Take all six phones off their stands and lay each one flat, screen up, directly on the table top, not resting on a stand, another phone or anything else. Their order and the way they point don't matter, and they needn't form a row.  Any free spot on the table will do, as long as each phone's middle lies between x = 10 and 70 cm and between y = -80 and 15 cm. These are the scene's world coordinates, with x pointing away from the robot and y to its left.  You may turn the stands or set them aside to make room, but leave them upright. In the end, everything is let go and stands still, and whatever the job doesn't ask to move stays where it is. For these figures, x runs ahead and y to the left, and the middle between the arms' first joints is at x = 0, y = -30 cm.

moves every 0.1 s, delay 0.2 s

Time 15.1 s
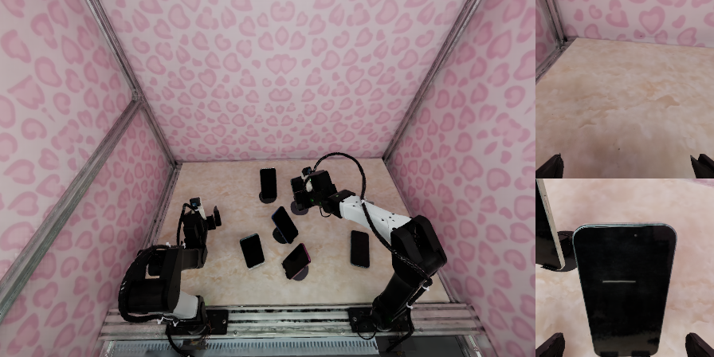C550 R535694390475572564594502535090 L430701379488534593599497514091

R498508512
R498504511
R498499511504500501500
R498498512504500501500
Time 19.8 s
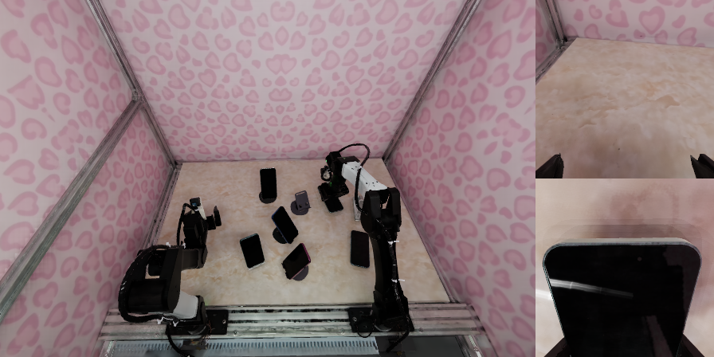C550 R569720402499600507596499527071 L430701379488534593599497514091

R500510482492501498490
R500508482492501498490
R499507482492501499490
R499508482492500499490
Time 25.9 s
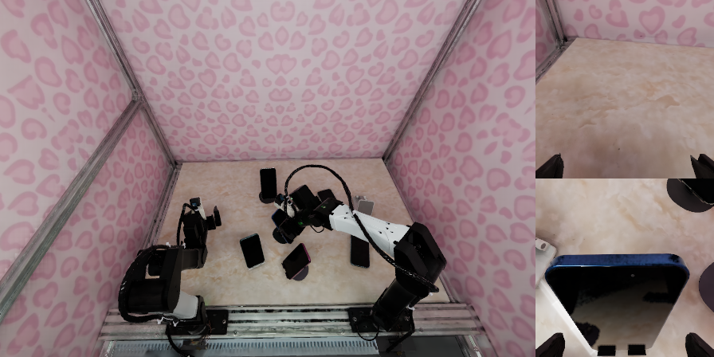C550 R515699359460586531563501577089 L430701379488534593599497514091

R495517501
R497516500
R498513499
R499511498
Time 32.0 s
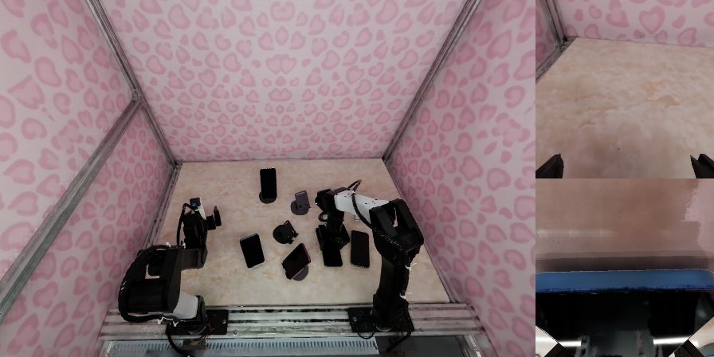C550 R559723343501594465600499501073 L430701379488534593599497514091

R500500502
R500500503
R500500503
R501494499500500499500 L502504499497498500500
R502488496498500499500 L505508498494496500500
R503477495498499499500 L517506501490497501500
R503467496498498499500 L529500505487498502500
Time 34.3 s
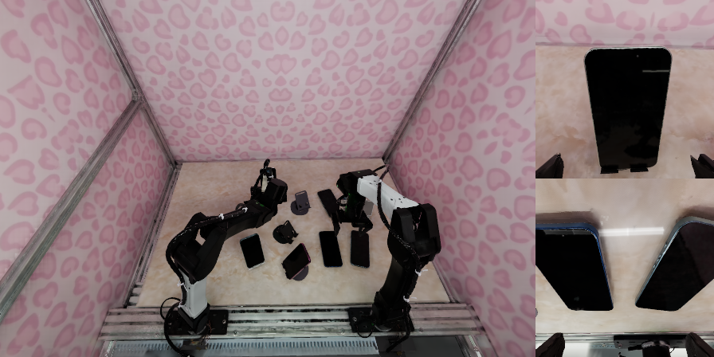C550 R573704348500594467600500498090 L498691398499550587600497503091

L497504499499497503500
L497504499499497503500
L498503499499498502500
L499502500
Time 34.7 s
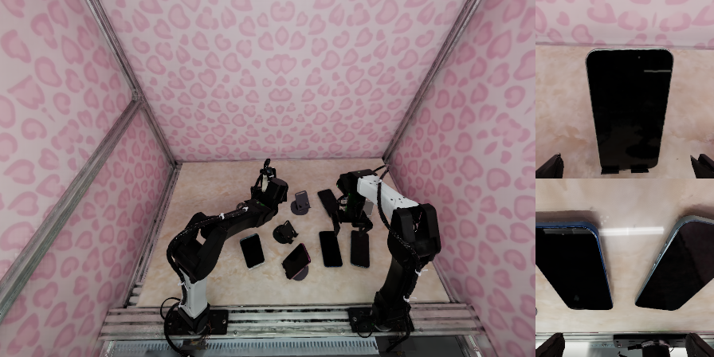C550 R573704348500594466600500498090 L498691398497550586600498505091

hold
hold
hold
hold
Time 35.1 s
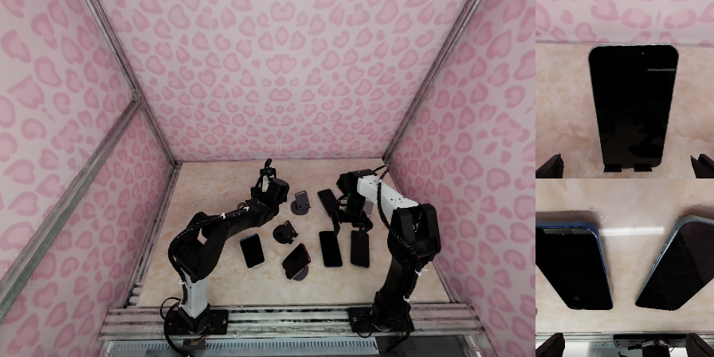C550 R573704348500594467600500498090 L497692398495551586600500506091

L502503505501500500500
L504507509502499500500
L504511516
L502510520
L501505521503500499500
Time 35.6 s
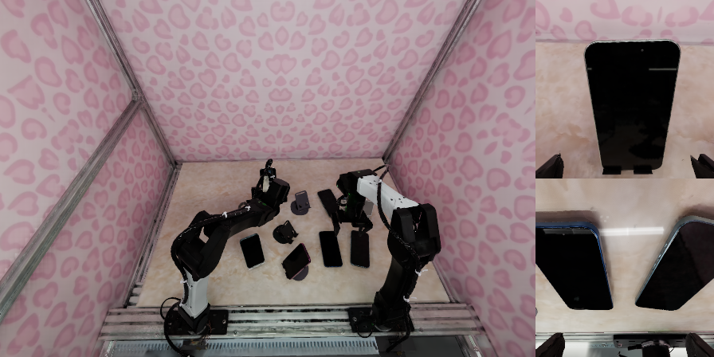C550 R573704348500594467600500498090 L498694399494551586600501507091

L500500519504500498500
L499498517504500498500
L500497514503501498500
L500498512502501499500
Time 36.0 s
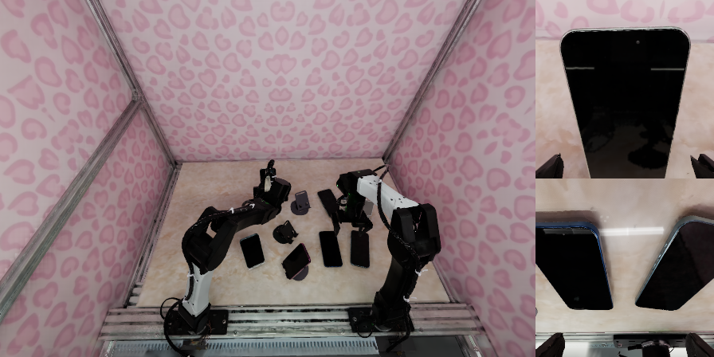C550 R573704348500594467600500498090 L499698404493551586600501508091

L500499512502502499500
L500500513502502499500
L499501513502502499500
L500500511501502499500
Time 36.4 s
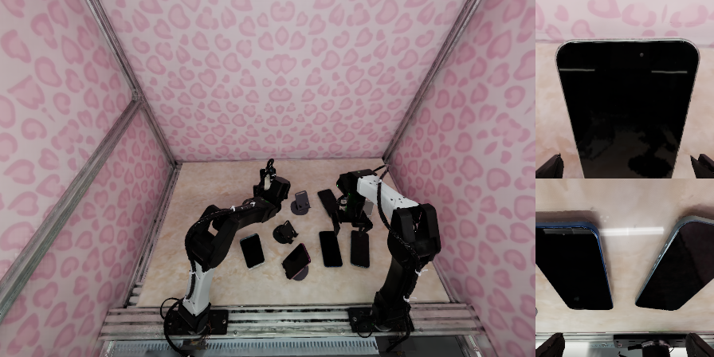C550 R573704348500594467600500498090 L498699406492550586600501509091

L502498508501503498500
L502496506501503498500
L502497504501503498500
L502497504501503498500
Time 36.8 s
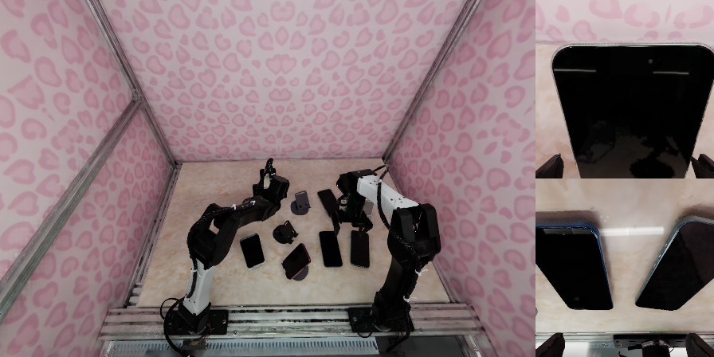C550 R573704348500594467600500498090 L498700408491550586600501510091

L502497504501503498500
L501497504
L501498502
hold
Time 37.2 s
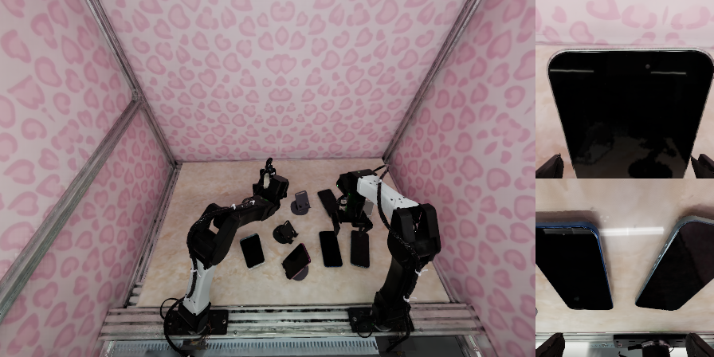C550 R573704348500594467600500498090 L498699409493550587600500508091

hold
hold
hold
hold
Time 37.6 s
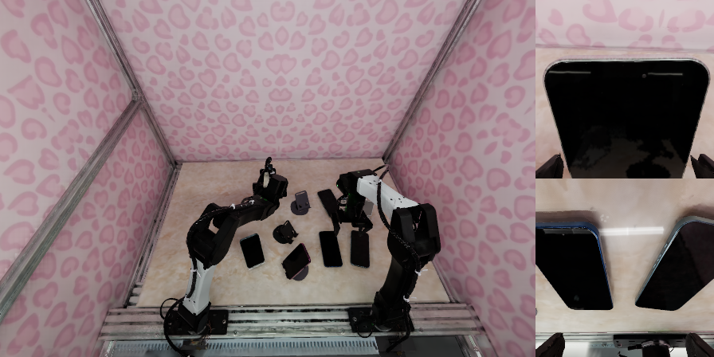C550 R573704348500594466600500498090 L498699410495549587600499507091

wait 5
L499501499500499501469
L499500499500499501469
L499500499500499501483
L499500500500499500490
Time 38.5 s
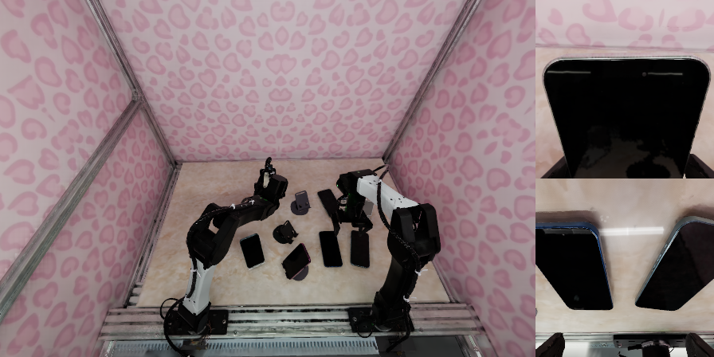C550 R573704348500594466600500498090 L498699410495549587600499507074

L499500500500499500490
L498500500500499500490
L499487503502499499490
L500474507504499498490
L500459510505499498490
L501445514506499497490
L488442504498500497490
L474445492491501497490
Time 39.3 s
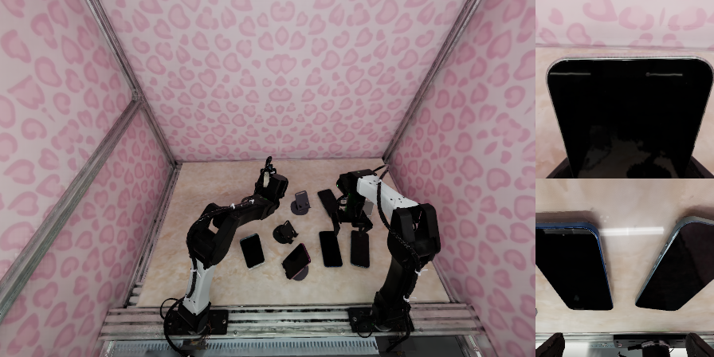C550 R573704348500594466600500498090 L498699410494550586600500507072

L456465469476503498490
L446483452466505498490
L448507445460507497490
L453526442457508496490
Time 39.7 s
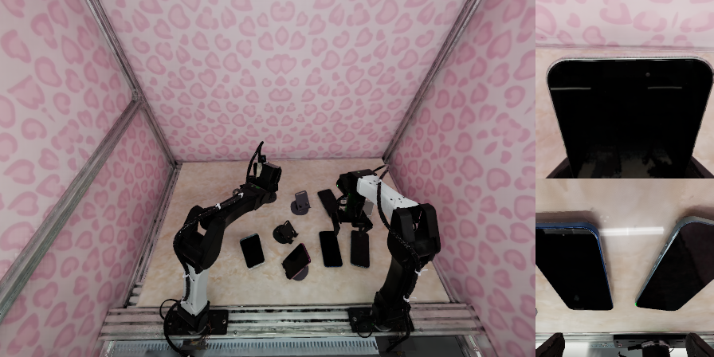C550 R573704348500594466600500498090 L489688407493561579600502507072

L463541446457507496490
L471547450458507496490
L479549457460506496490
L484555463460505497490
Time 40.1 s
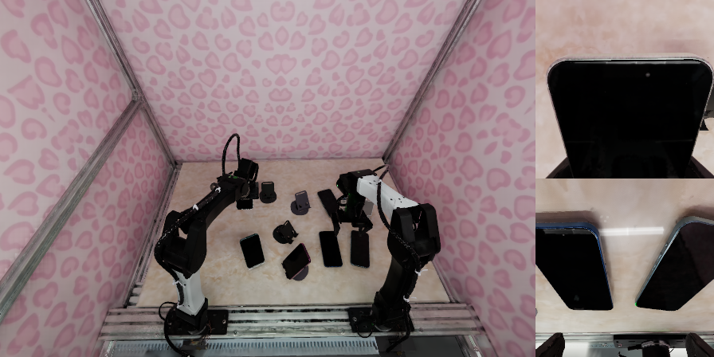C550 R573704348500594466600500498090 L472695394495585553600502506072

L491551473465504497490
L496542482470503497490
L501529491481503497490
L504523497490502497490
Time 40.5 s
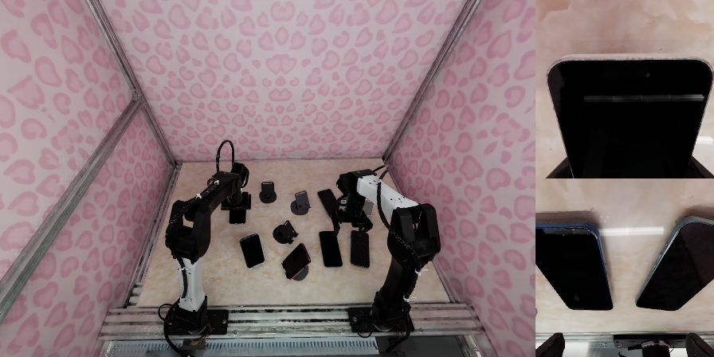C550 R573704348500594466600500498090 L464713384497599515600502503072

L503518493493501497490
L502516491494500498490
L501513490494500498490
L500511488493500499490
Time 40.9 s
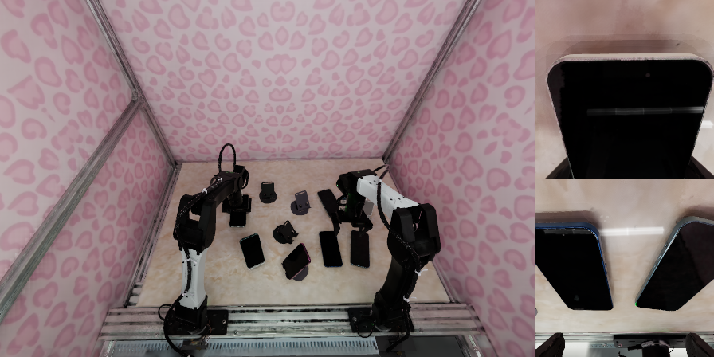C550 R573704348500594466600500498090 L464720385499600506600501502072

L501509490494500499490
L501507490494500498490
L501507490494500498490
L501507490494500498490
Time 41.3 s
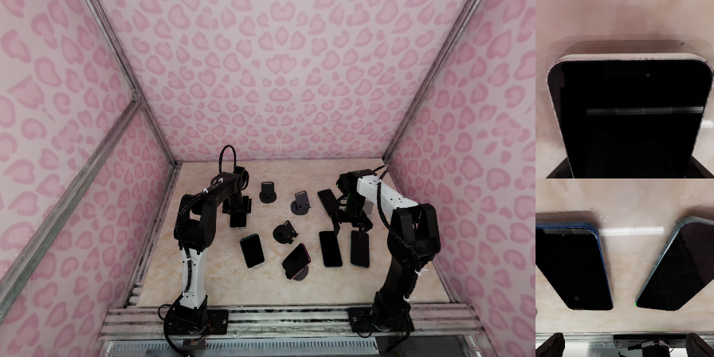C550 R573704348500594466600500498090 L464722384499600506600501502072

L500506490494500499490
L499504492495500500490
L499501494497500500490
L499499497
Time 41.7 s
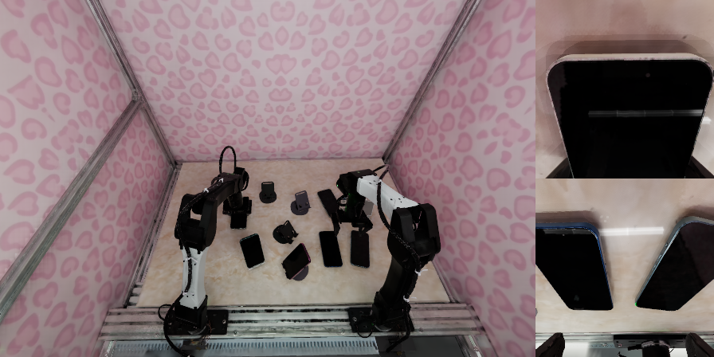C550 R573704348500594466600500498090 L464723383500600504600500502072

hold
hold
L500499500500500500520
L500499500500500500520
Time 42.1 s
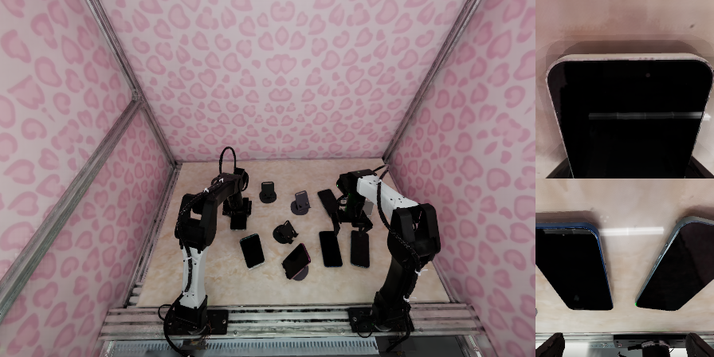C550 R573704348500594467600500498090 L464724382500600501600500502072

L500499500500500500515
hold
hold
L500499502
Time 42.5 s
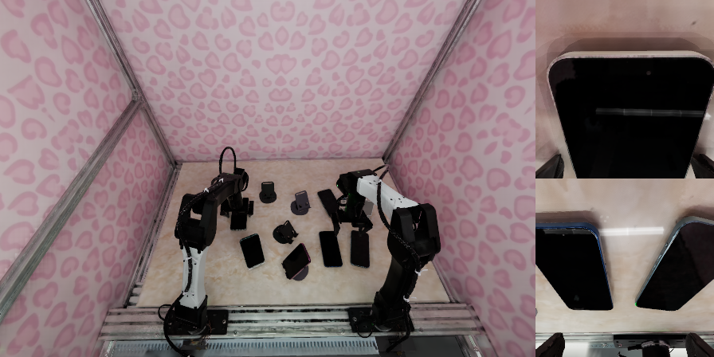C550 R573704348500594467600500498090 L464724382500600501600500502090

L500493499499501500500
L499486496
L501476498500503499500
L503467501502504498500
L516453503508511494500
L527443502513517491500
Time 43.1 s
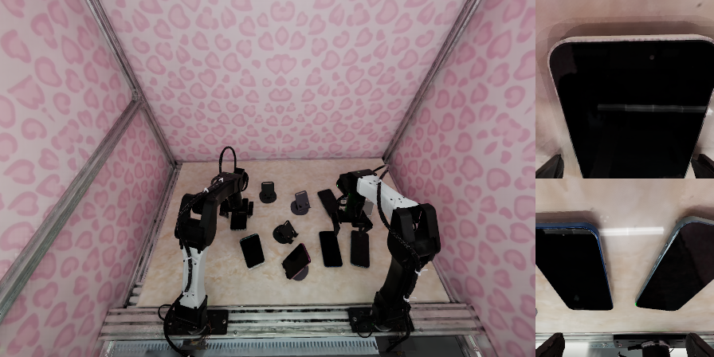C550 R573704348500594467600500498090 L464722380500600498600500500090

L539433492515521489500
L549430483516523488500
L554434471515523488500
L553440464514523488500
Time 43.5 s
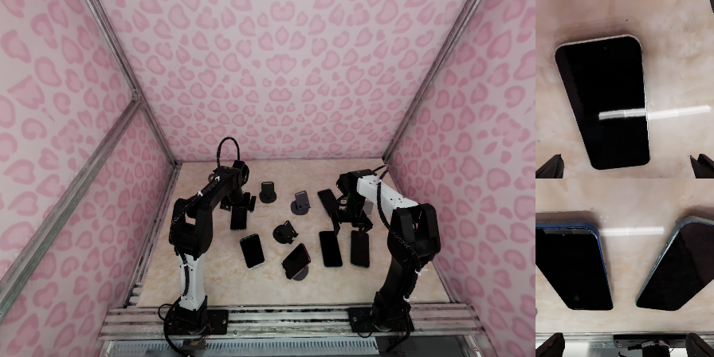C550 R573704348500594467600500498090 L470707380507599508599494486090

L550449457514522489500
L549453455515522489500
L549457452516522487500
L550458452518523486500
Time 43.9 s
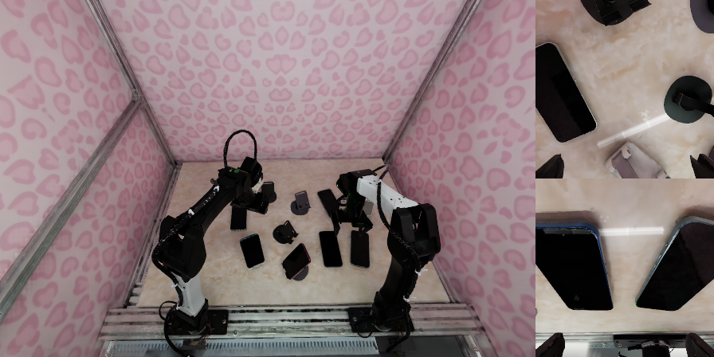C550 R573704348500594467600500498090 L486689368520596518592488462090

L550463449520524484500
L551466447521525483500
L548474445523527481500
L547479446524528479500
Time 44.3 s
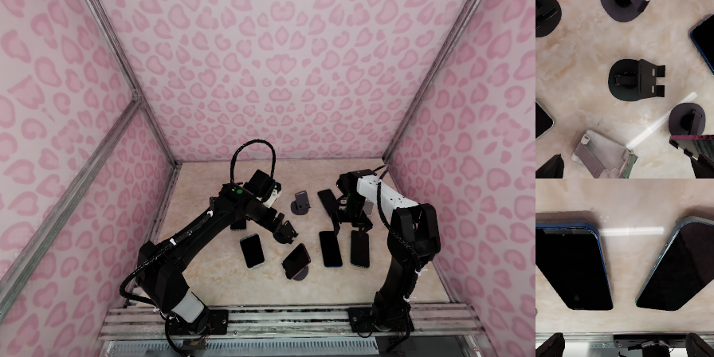C550 R573704348500594467600500498090 L498679352533591524580487442090

L539493451524529478500
L534500457524530476500
L523513470522527478500
L517520478519525480500
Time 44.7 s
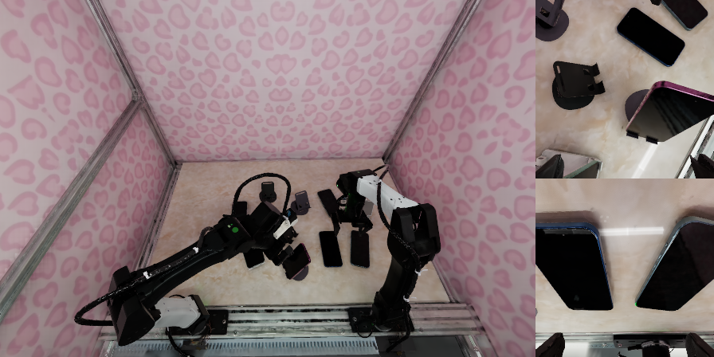C550 R573704348500594467600500498090 L509679330551582525557490418090

L511517489514517485500
L508512494509510489500
L511496501507506490500
L512487503507504490500
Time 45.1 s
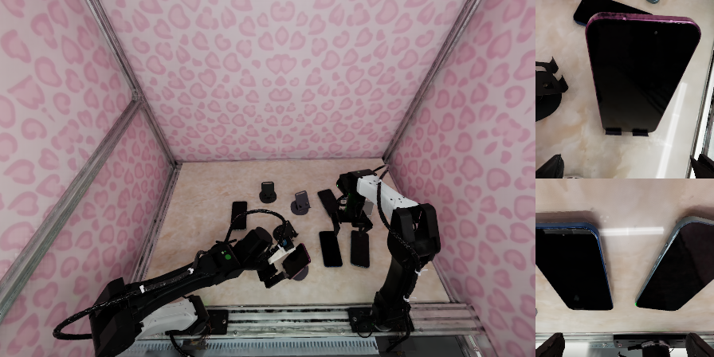C550 R573704348500594467600500498090 L508695318563575519534495406090

L513483504506503490500
L512484504505502491500
L511486504504502492500
L510487503504501492500
